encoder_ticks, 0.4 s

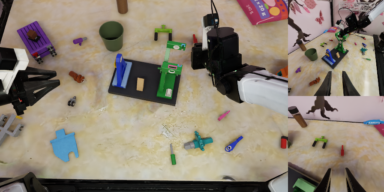R joints 22 99 50 13 10 9, 440 -154 100, 82 14 -56, 16 -99 -1, 30. L joints 21 66 51 -55 72 68, 251 230 235, 45 -85 -29, -89 -46 -1, 22. Camera -2 12 712, 41 1 -91, 1 -100 -1
2299,3170,2621,2201,2162,2145,30,2282,2794,2631,1426,2871,2821,22

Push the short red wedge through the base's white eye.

2286,3339,2623,2395,2205,2170,30,2282,2794,2631,1426,2871,2821,22
